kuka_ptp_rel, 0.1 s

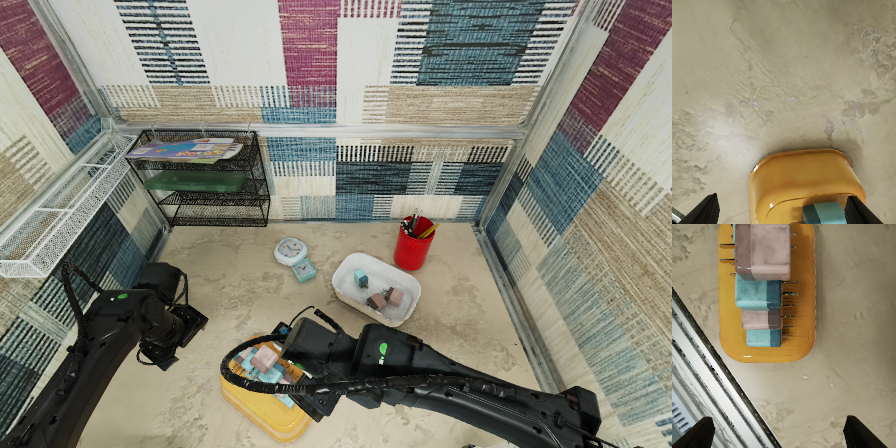R joints 69 87 91 -70 6 11, 144 12 231, 24 34 -91, 83 -56 1, 74. L joints 0 74 66 -71 0 -57, 247 302 151, 18 0 -98, 82 -55 15, 74. Camera -44 -18 840, 69 -2 -73, -2 -100 1

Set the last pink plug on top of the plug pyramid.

R: PTP_REL {A1 0.05, A2 -0.62, A3 -0.51, A4 -0.05, A5 0.02, A6 0.04}
R: GRIP(75.0)
L: GRIP(74.5)
